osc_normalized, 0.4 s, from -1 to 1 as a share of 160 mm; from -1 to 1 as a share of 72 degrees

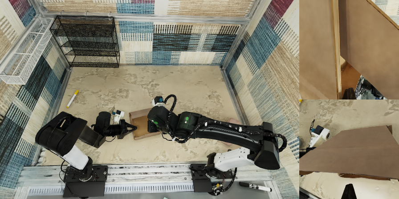R 189 -7 194, 54 40 -74, 23 -92 -33, 0. L 216 78 57, 25 -90 -36, 10 -35 93, 0. Camera -163 27 882, 57 -3 -82, -2 -100 3

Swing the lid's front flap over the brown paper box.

[0.161, 0.046, 0.070, -0.016, 0.008, 0.011, 1.00, 0.004, 0.000, 0.003, -0.004, 0.001, 0.000, 1.00]
